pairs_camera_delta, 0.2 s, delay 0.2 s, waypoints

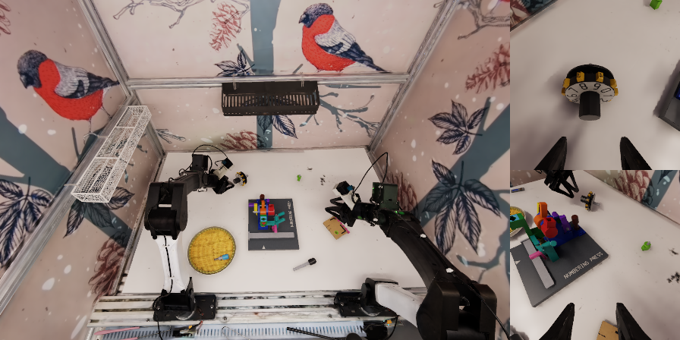R 278 131 805, -66 -4 75, 60 -62 50, 35. L -120 57 1016, 61 10 78, 60 59 -54, 48. Camera 883, -1 -64 -77

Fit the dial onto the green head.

R: position x=-6 y=+2 z=-9 rotation rx=+0.4 ry=-6.9 rz=-5.4 grip=+1 | L: position x=+0 y=-10 z=+0 rotation rx=+2.4 ry=+0.8 rz=+0.0 grip=+1
